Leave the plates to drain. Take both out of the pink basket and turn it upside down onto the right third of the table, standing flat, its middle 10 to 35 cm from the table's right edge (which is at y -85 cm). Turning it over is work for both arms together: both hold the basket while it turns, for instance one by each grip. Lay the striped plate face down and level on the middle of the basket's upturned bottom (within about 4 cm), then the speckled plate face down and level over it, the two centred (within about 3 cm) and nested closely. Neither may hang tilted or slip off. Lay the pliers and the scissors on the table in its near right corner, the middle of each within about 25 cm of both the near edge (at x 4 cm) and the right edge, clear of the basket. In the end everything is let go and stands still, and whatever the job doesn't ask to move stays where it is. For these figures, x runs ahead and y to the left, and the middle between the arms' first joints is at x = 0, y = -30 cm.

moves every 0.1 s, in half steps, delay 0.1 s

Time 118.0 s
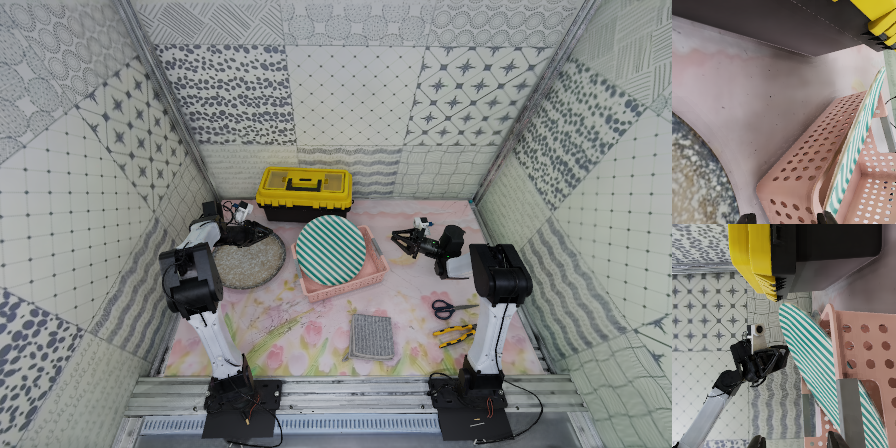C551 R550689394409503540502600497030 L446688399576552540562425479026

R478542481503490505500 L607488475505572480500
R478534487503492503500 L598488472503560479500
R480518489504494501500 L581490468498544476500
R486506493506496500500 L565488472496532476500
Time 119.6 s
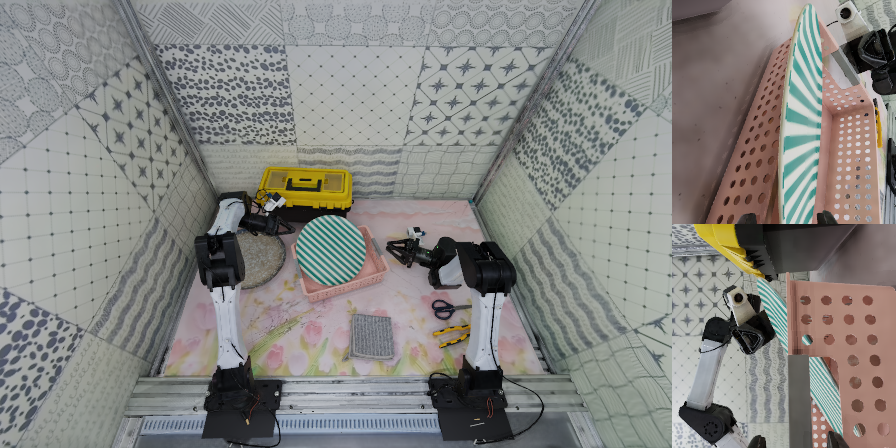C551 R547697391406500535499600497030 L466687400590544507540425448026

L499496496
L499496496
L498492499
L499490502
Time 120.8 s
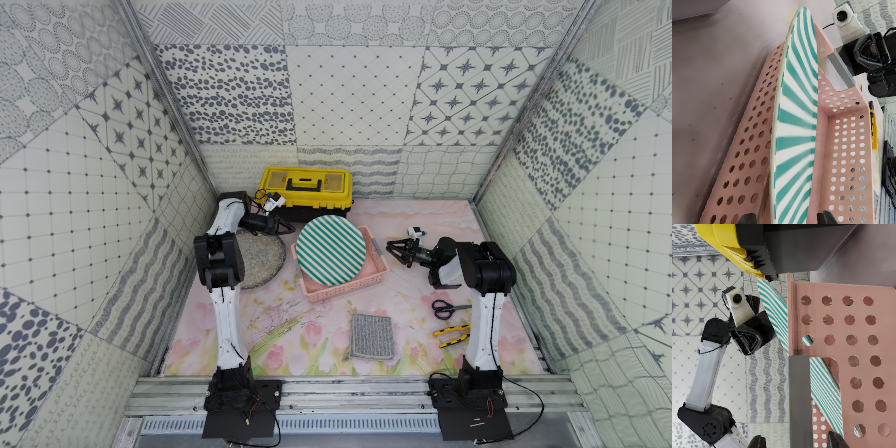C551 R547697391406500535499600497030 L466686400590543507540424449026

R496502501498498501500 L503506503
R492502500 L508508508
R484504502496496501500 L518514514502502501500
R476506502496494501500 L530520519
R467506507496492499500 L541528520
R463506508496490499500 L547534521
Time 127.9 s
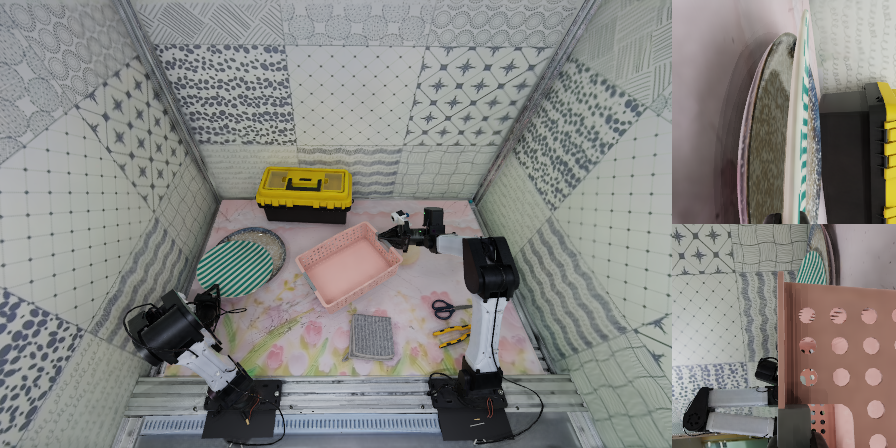C551 R538687392400507502506600496014 L403705355496529596519406529003

R509456487503490510490 L538530486490510470498
R505466488502492508490 L538530488490510470498
R502484491499494504490 L538528488490510472498
R500498492497496503490 L534526489491512475498
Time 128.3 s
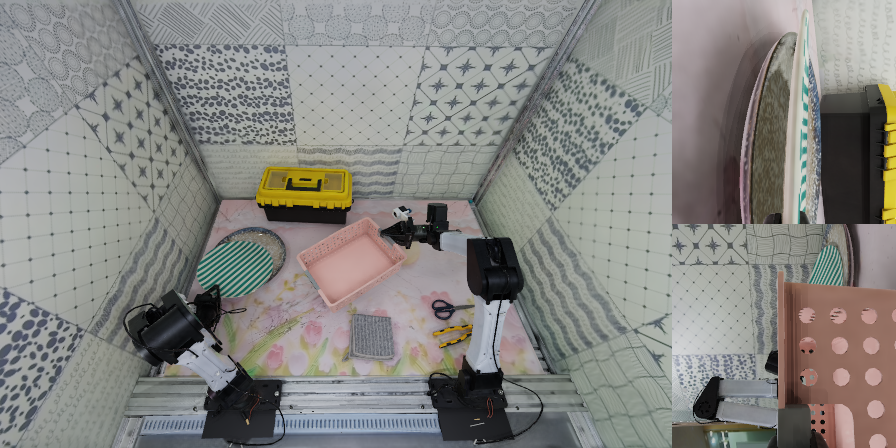C551 R539681392400503500503600498014 L403705355496529596517406529003

R499504496 L532524489492512479498
L533522491493512483498
L531518494494512485498
L526516495495510489498
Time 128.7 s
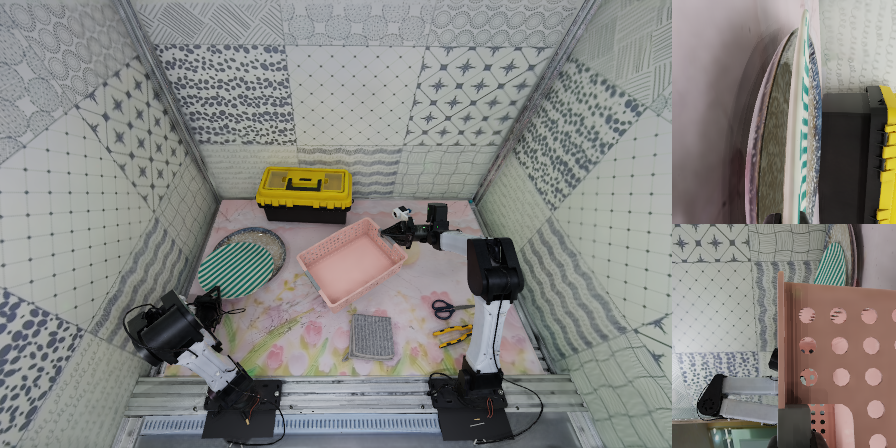C551 R539681391400503499503600497014 L404707354498530595512405530003

R499504498 L522514496495508491498
R499504498 L517514495496506493498
R499504496 L512512497497504495498
R499506496 L508510498
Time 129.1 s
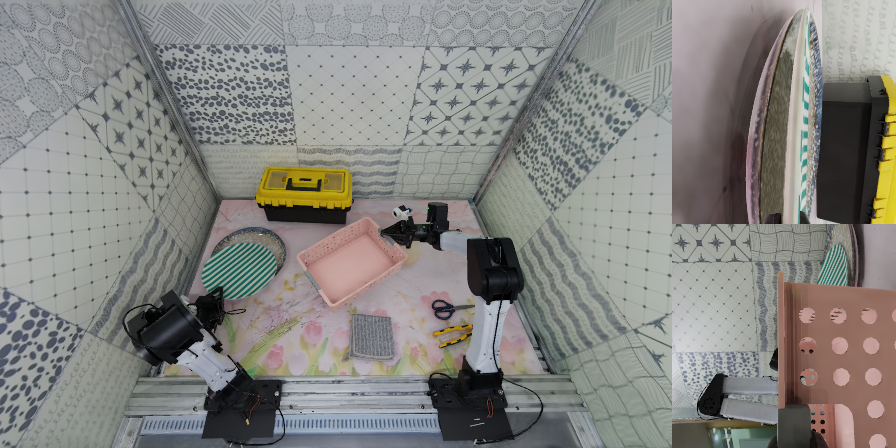C551 R539680391400502499502600498014 L406707354502531595510405530003

R499506496 L504508499
R501506496 L501508498
R501506496 L499506498
R501506496 L500506500
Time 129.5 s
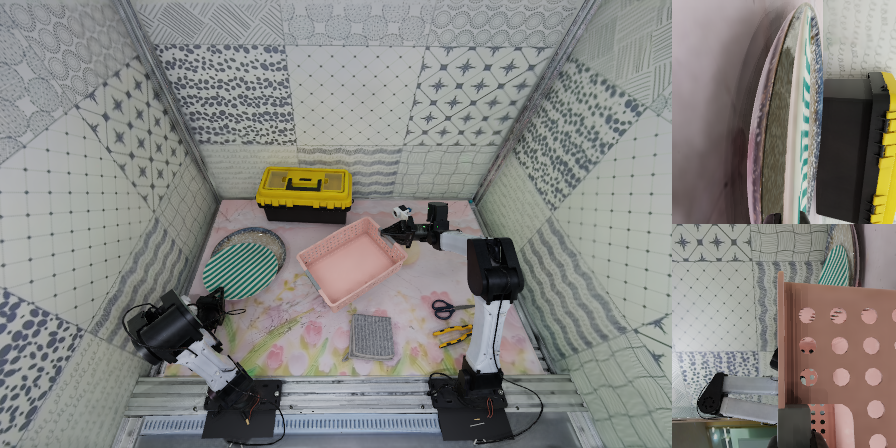C551 R539680391400502499502600499014 L407708354503531595510405530003

R499506496 L500506500
R499506496 L499506498
R499504498 L499504498
R499504498 L500504500
L500504500
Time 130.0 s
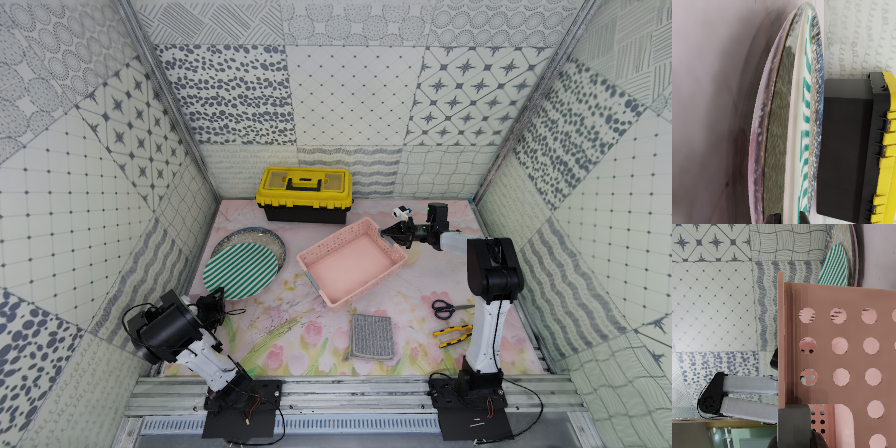C551 R539681391400502499502600498014 L407708354504531595510405530004

L500504500
L499504498
L499504498
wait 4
L498502501498500501538
L498502501498500501538
L488480507508498506524
L473466514513494511500
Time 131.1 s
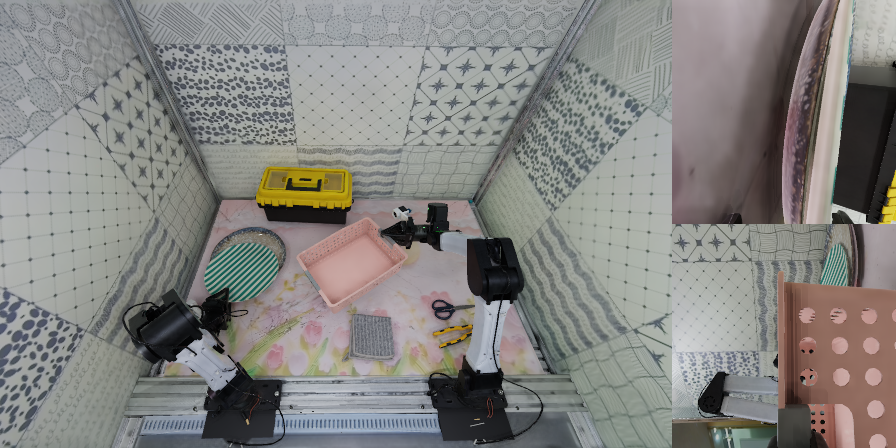C551 R539681391400502499502600498014 L411713352508537593506407537039

L473468514513492509500
L473470514513492509500
L481472505510496508500
L489476497508502508500
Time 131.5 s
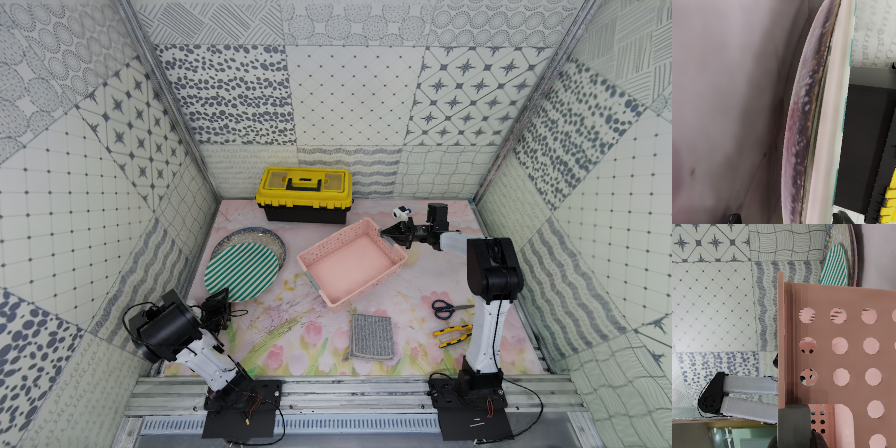C551 R539681391400502499502600498014 L411713352508537593504407537039

L496480478506506507500
L502484462505508505500
L515482455506512500500
L526480452507518496500
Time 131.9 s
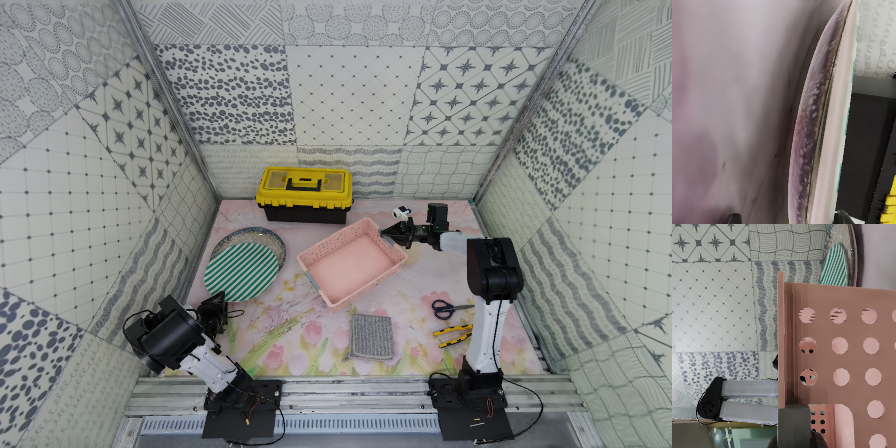C551 R539681391400502499502600498014 L409713348506539592502408539039

L536468464507524494500
L543458474509530494500
L550438493512538493500
L552424503514542492500
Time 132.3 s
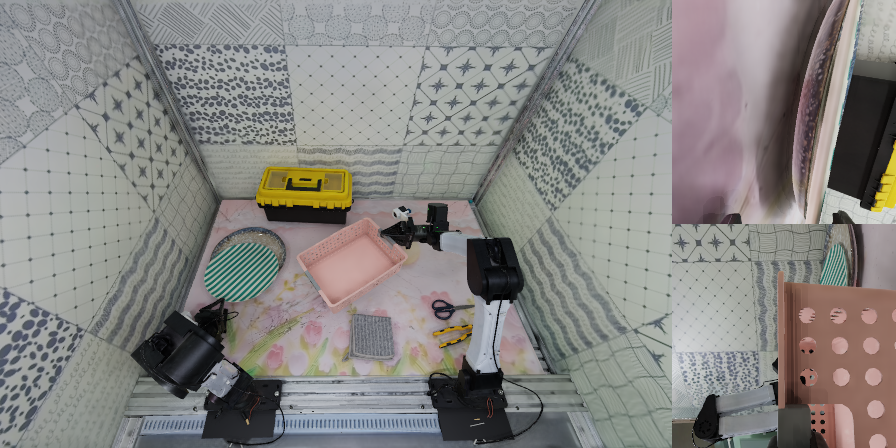C551 R539681391400502499502600498014 L412710342513540591501408540039

L557406514521546494500
L563392518526548497500
L577392531533554499500
L586392541537560500500
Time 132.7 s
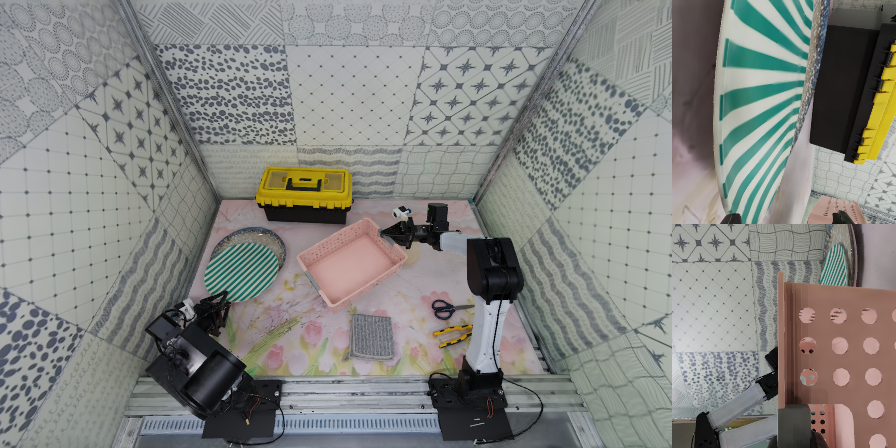C551 R539681391400502499502600498014 L417701343528536589505407537039

L604408549540568495500
L616418554542574493500
L630434546540580487500
L636438538540582485500
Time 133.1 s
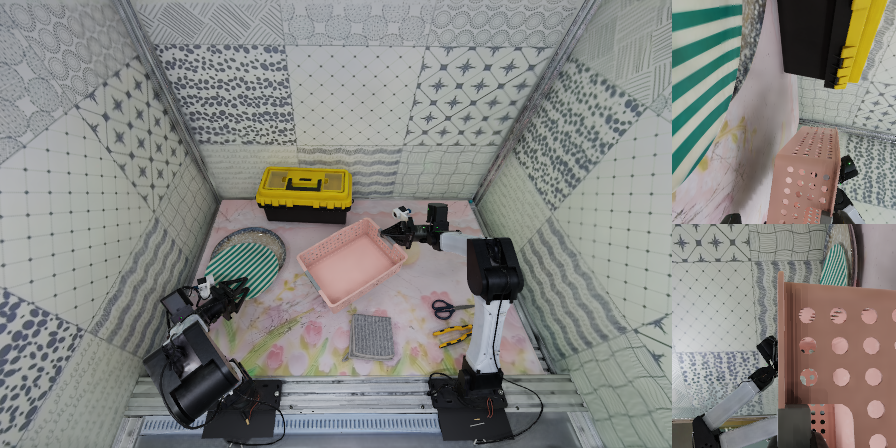C551 R539681391400502499502600498014 L437691351562525575510403524039

L637440524540580485500
L636444511537578484500
L618452500533568485500
L601458492529560486500
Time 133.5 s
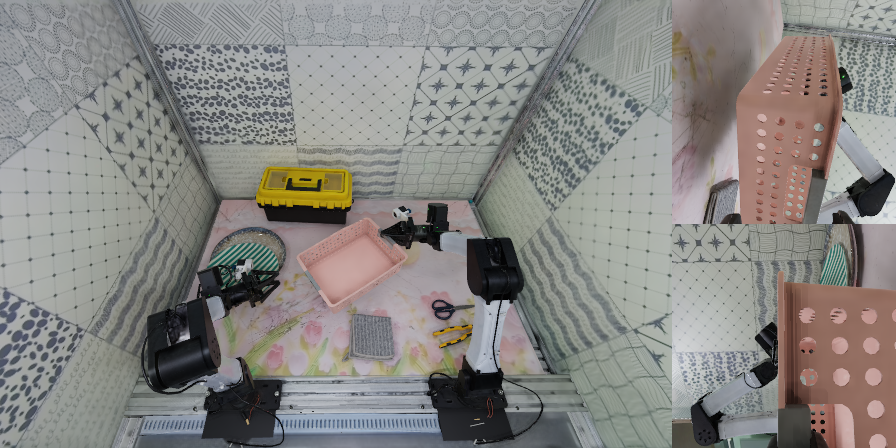C551 R539681391400502499502600498014 L461689354588514545508401514039

L570462490526544489500
L549464491524534489500
L526466495523522492500
L512468497521514492500
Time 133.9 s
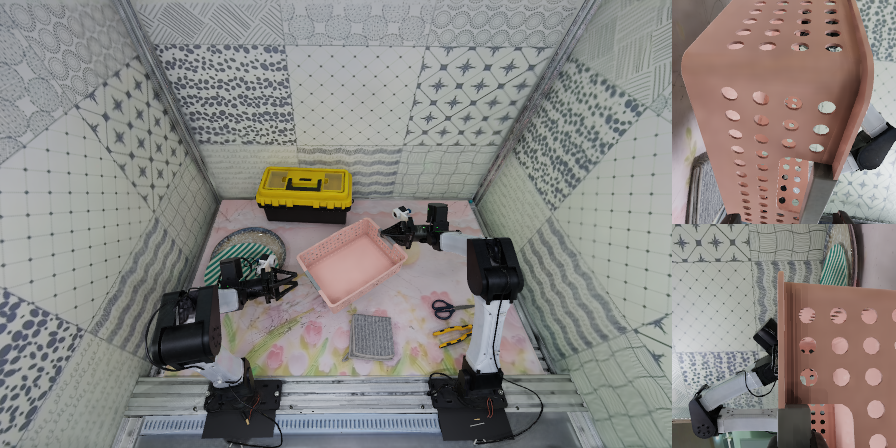C551 R539681391400502499502600498014 L473688353596509526506401511039

L504468499521512494500
L502470499521510494500
L501472498519510495500
L501472498519510495500
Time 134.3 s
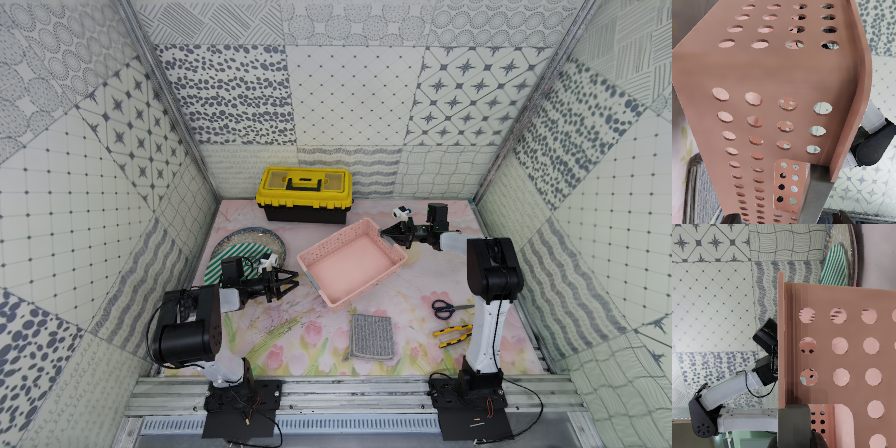C551 R539681391400502499502600498014 L474687353597508525505401510039

L502476499519508495500
L502480499516506498500
L500488500512504499500
L500496500
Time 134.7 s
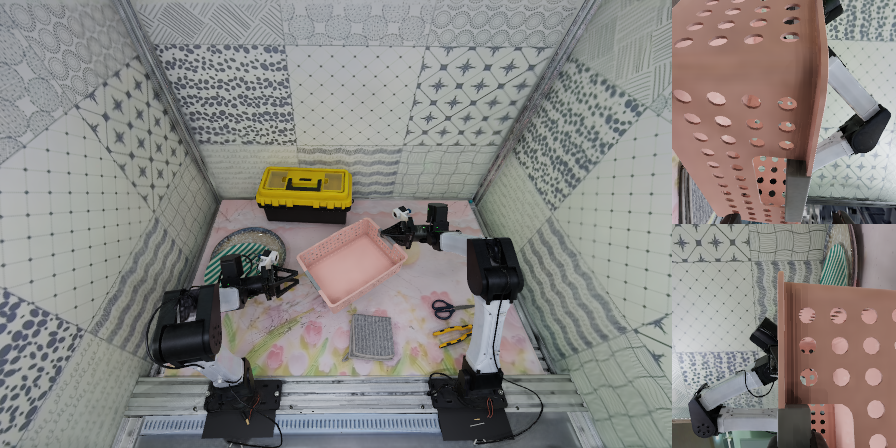C551 R539681391400502499502600498014 L474684353597504522503400502039

hold
hold
hold
hold
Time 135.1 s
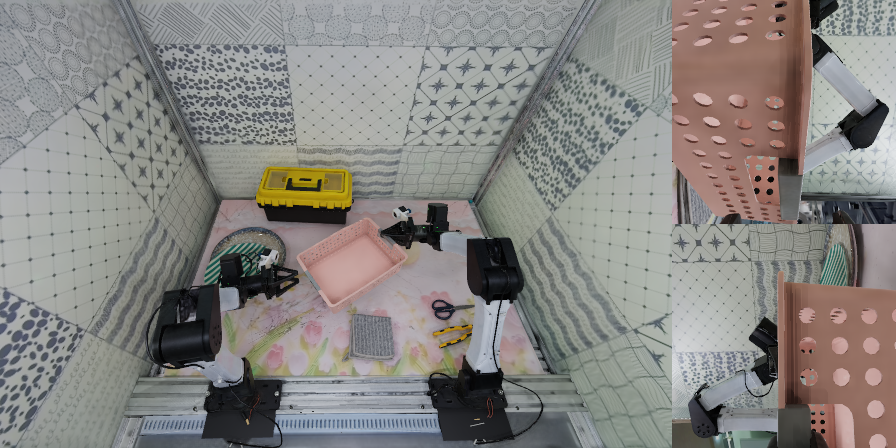C551 R539681391400502499502600498014 L474683353598503521503400500039

hold
hold
hold
hold
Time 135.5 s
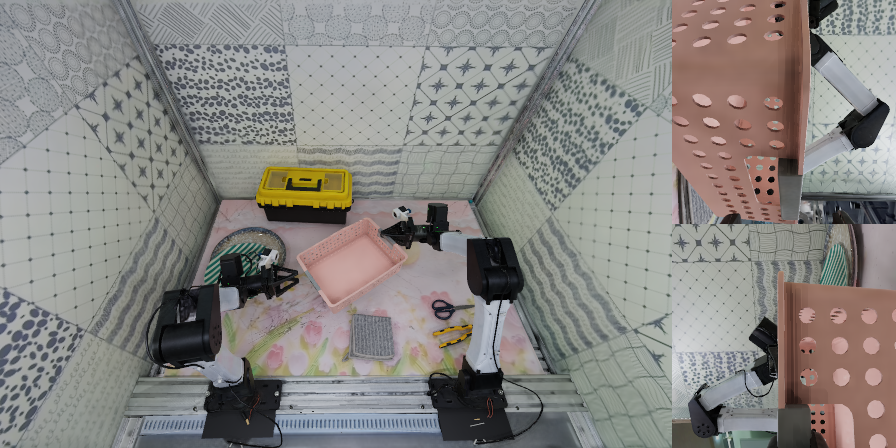C551 R539681391400502499502600498014 L474683353598503521503400500039

hold
hold
hold
hold
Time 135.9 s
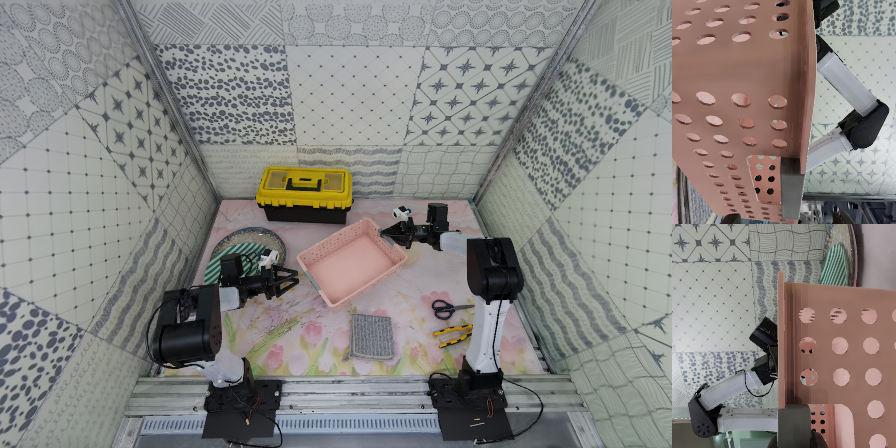C551 R539681391400502499502600498014 L474684352598503521503400501039

L505500503498500501491
L507500504498502501491
L516498506498506501494
L522496511500508500500
L530494511501512502500
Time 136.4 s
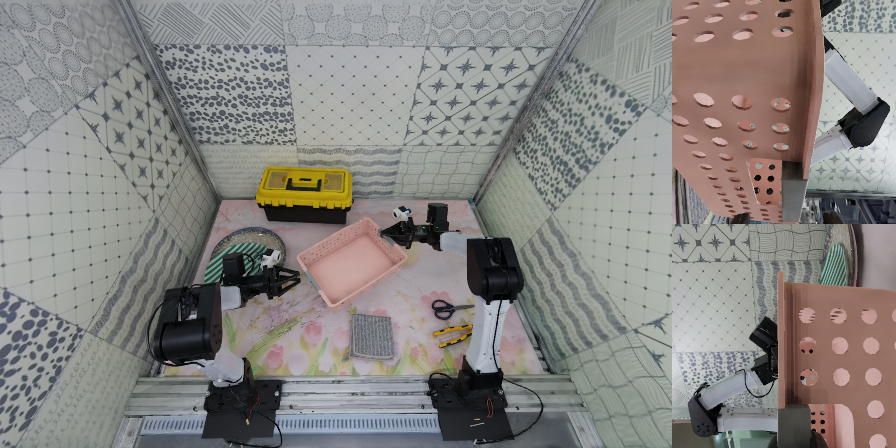C551 R539681391400502499502600498014 L476684353598503518503400502031

L534494510502514501500
L537494507501514502500
L536500505500514500500
L531504500498512501500
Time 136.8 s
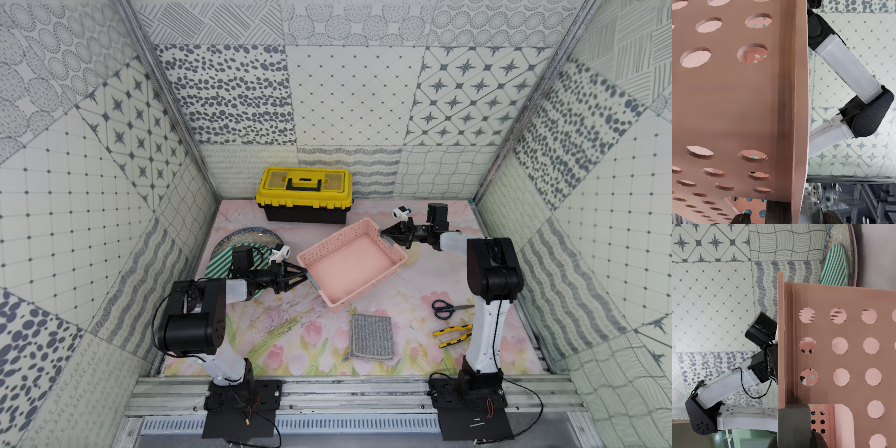C551 R539681391400502499502600498014 L482682354599503510503400500031

L527506499498510501500
L516502500
L513500501
L506502500
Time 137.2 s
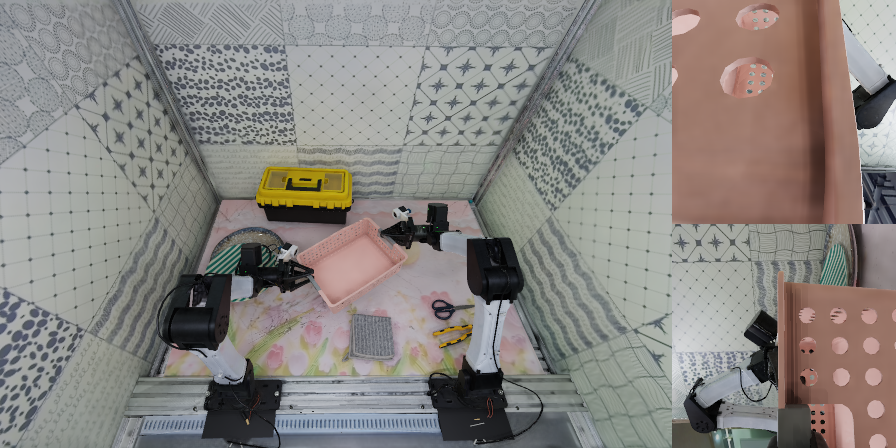C551 R539681391400502499502600498014 L486683354600503504503400501031

L502502501
hold
L500504500
L499506498
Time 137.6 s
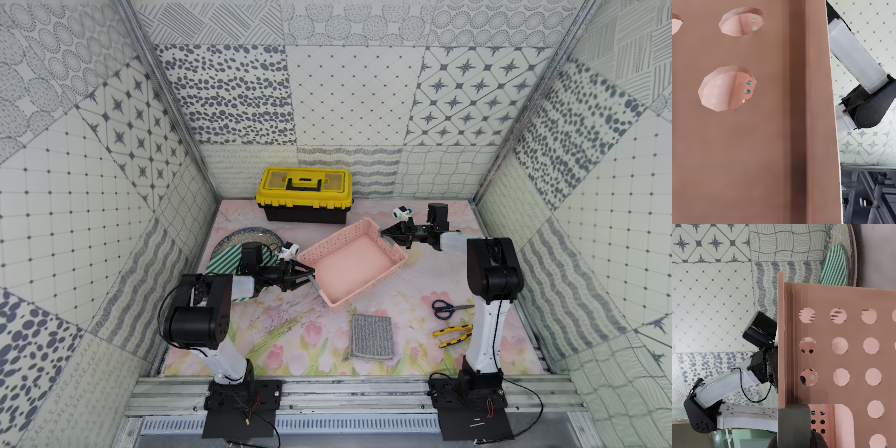C551 R539681391400502499502600498014 L487682354600503503503400500031

L499506498
L499506498
hold
hold
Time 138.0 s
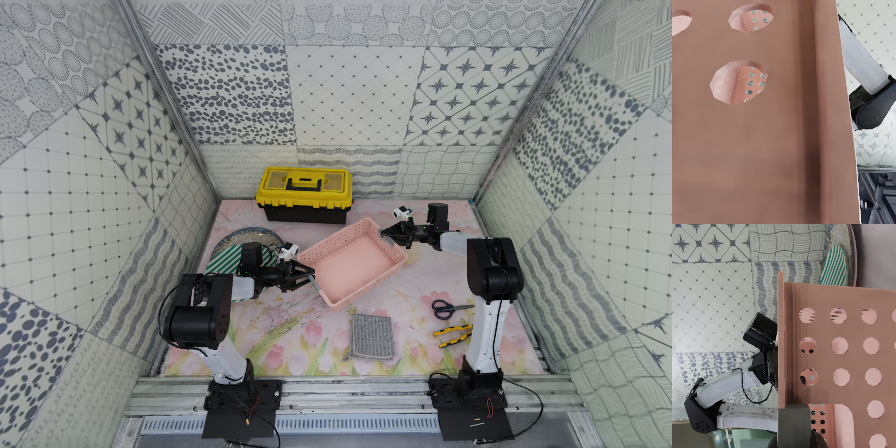C551 R539681391400502499502600498014 L487683354600503504503400500031

L500500500500502500470
L502500499500502500470
L500500500500502500488
L500500500498502501488
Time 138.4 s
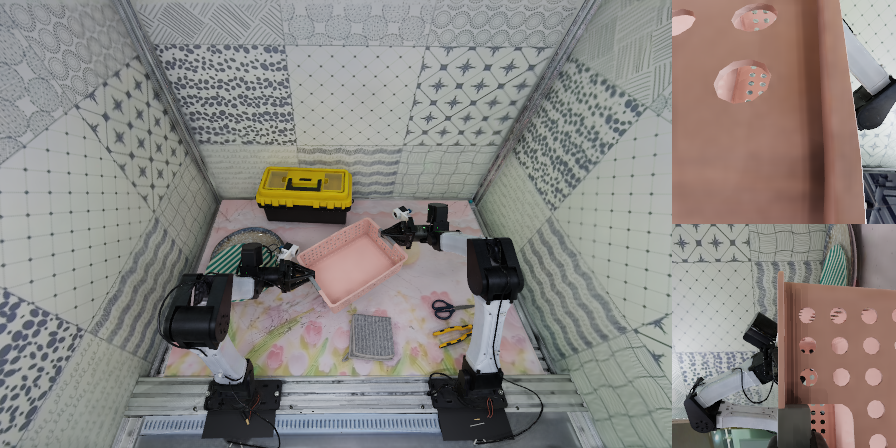C551 R539681391400502499502600498014 L487683354600503504503400500014

L500500500498502501488
hold
hold
hold
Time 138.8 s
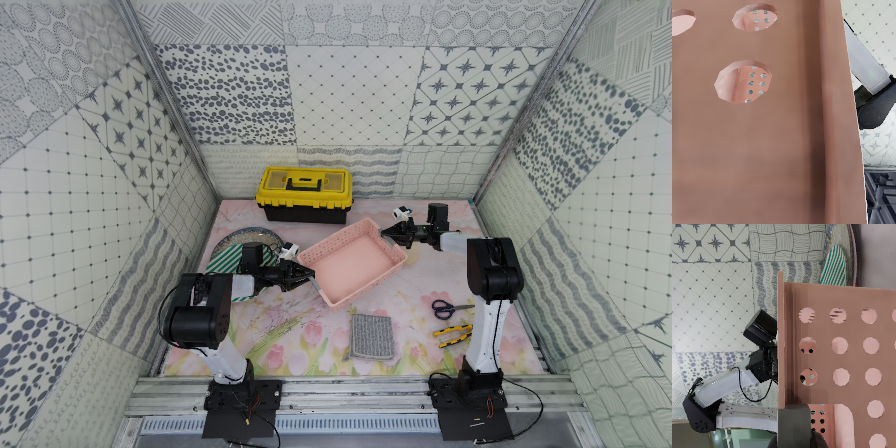C551 R539681391400502499502600498014 L487683354600504504504400500014

hold
hold
hold
R501490498508500500490 L501498498508500500490
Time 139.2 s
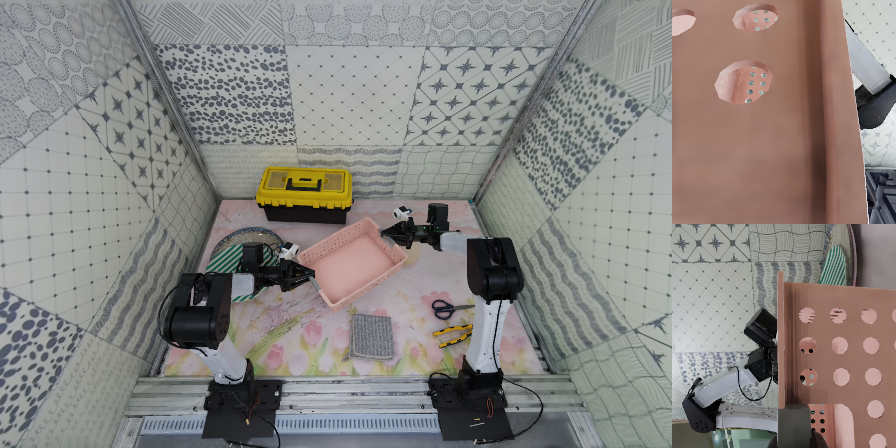C551 R539681391400502499502600498014 L487683354600504503504400500014

R503482495516500500490 L501498498519500501490
R507458488535500501490 L505494497540502502490
R512434482552500501490 L509490495559502503490
R515398469575502501490 L512482497583504503490
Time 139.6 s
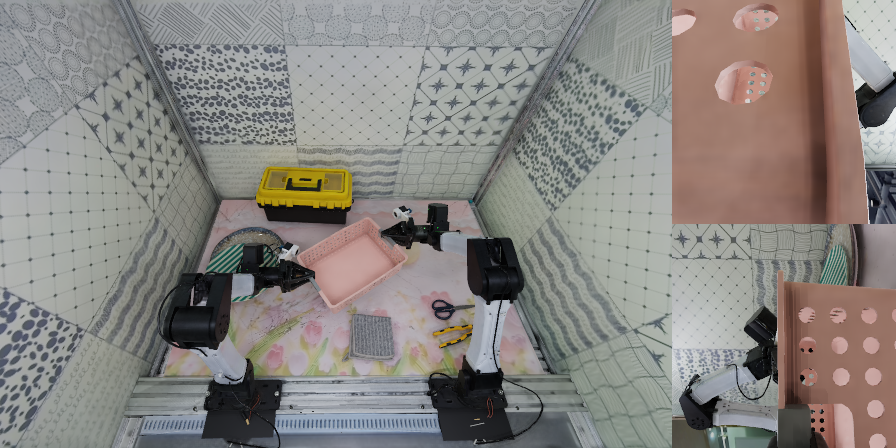C551 R540680391400502499502600503014 L487684354600504504504400495014

R516372459591502500490 L514476498600504502490
R515360446604502501490 L515472502613504503490
R515358440608502500490 L514470505616502502490
R512370435612502499490 L512476513618500502490
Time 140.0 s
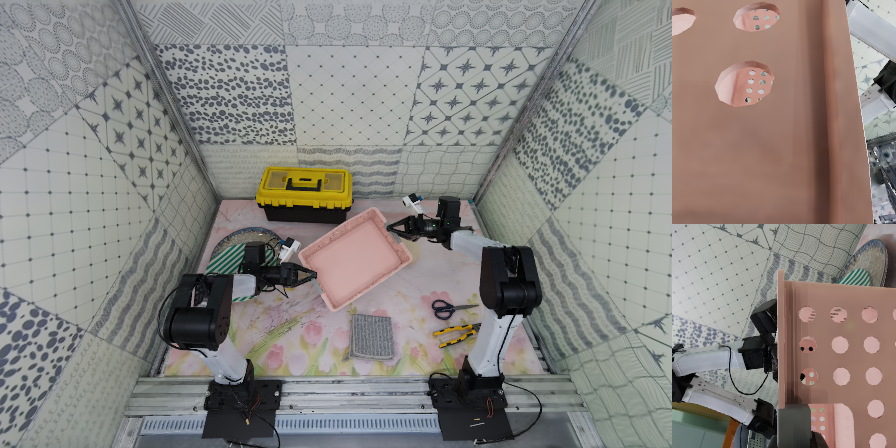C551 R542664385400502500502591541014 L489681354600503502504410457014

R507382432614502499490 L508480521620500501490
R502400431615502498490 L504486530620498501490
R498414432615502498490 L502492539620498501490
R496430437617502498490 L497494552620498501490
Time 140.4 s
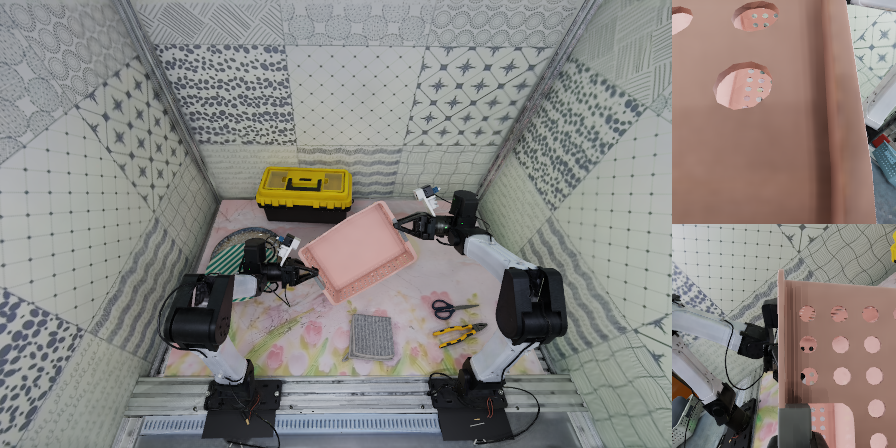C551 R543648375400501501502560580014 L490679355600502502503442419014

R492440440622502499490 L494494562620496501490
R489454443624502498490 L490490571620496501490
R486466446626502499490 L489490573620496501490
R483480451626500499490 L486484578620494501490
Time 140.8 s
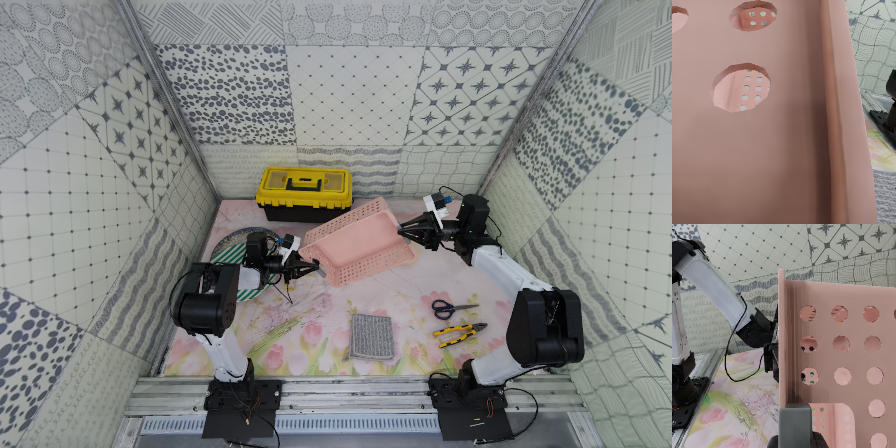C551 R543643365400501501501514599014 L490679363600501503503488401014

R480490456629500501490 L482480581618494502490
R481500461629500501490 L482474581618494502490
R482510465629500503490 L483468583618494502490
R486520473630500505490 L486462580616494502490
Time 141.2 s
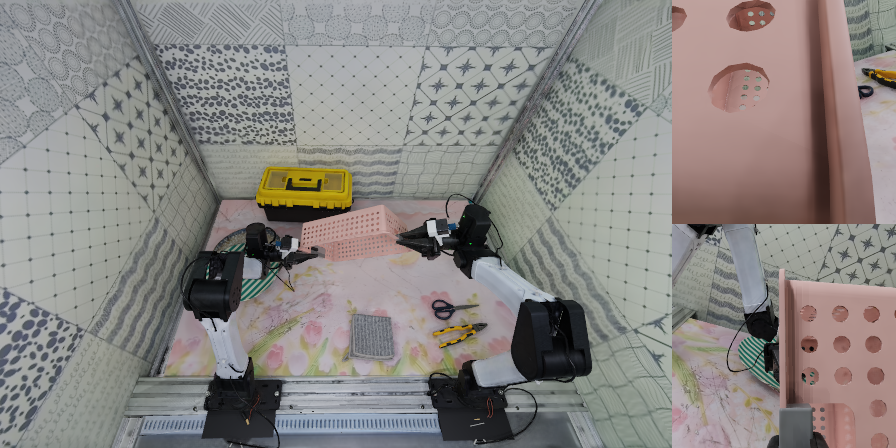C551 R541645358400501499499463593014 L489678373600499504504539408013

R487528476632500504490 L488460578616494502490
R492538486632500504490 L492456572615494503490
R496546493632500504490 L496456569614496501490
R499556498623502502490 L504460561606496501490
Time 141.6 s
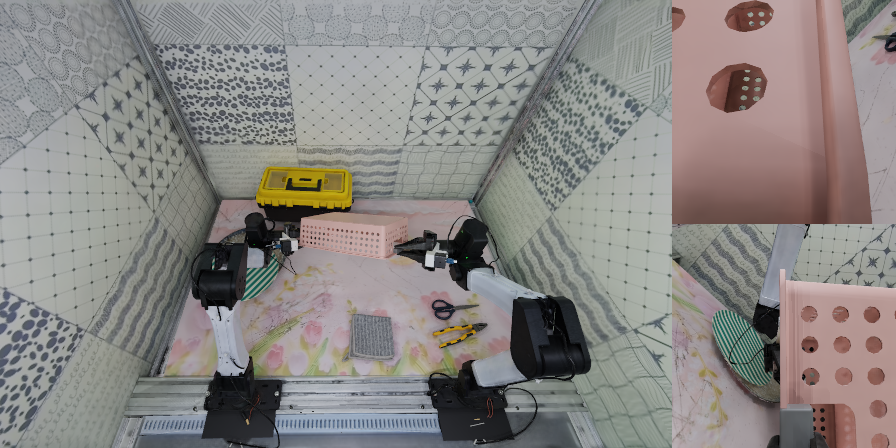C551 R541652355400501499499426567014 L488675383600498504504575434013

R504562501613504503490 L510462553601498500490
R507554502594504502490 L511464541585500500490
R510548506579504502490 L513466532572500499490
R509532504556504500490 L512472522553500498490
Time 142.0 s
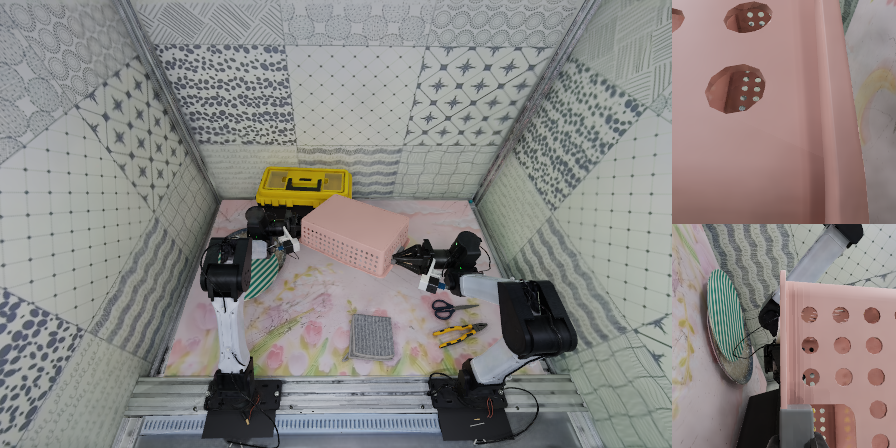C551 R542665355400501500499403524014 L489671391600497501503597478013

R507524502539504500490 L510478514539498498490
R504512499527502499490 L506482509524498498490
R502506499518502499490 L502484508518498497490
R501502502515502500490 L502486508514498498490
